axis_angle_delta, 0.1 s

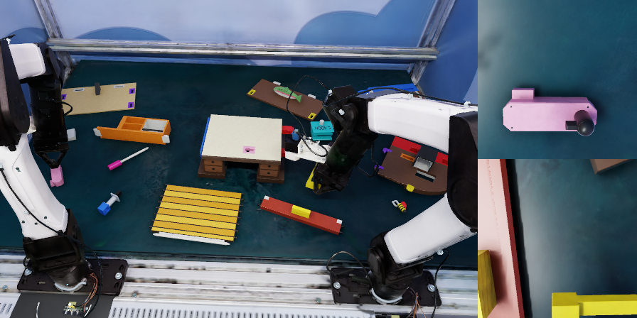R 201 -195 60, 3 26 -97, 91 -41 -8, 10. L 261 426 77, -12 24 -96, 89 45 0, 68. Camera -296 -34 686, 67 3 -74, 4 -100 0

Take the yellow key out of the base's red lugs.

right position: 1.8 -0.4 -1.3; rotation: -0.14 -0.61 -0.78 5.1; gripper: 0.0
left position: 0.0 0.0 0.0; gripper: 6.8
